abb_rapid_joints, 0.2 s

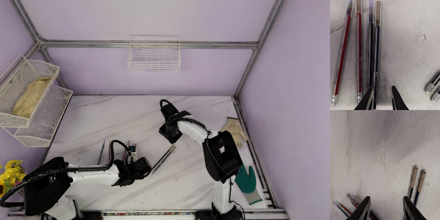R joints 27 111 84 -45 -4 69, 371 -84 82, 22 21 -95, -61 -74 -30, 46. L joints -60 93 45 -25 -27 -58, 219 75 30, 51 0 -86, 4 -100 2, 22. Camera -117 -57 906, 63 -2 -78, -1 -100 1
T_ROB_R: MoveAbsJ [27.4,111.1,83.6,-45.4,-4.4,68.8], vmax, fine, tool0;
T_ROB_R: g_MoveTo 46.0;
T_ROB_L: MoveAbsJ [-60.4,93.5,45.1,-24.6,-26.8,-58.3], vmax, fine, tool0;
T_ROB_L: g_MoveTo 22.3;

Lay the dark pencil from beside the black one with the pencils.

T_ROB_L: MoveAbsJ [-60.1,96.0,45.4,-24.8,-26.5,-58.1], vmax, fine, tool0;
T_ROB_L: g_MoveTo 23.2;
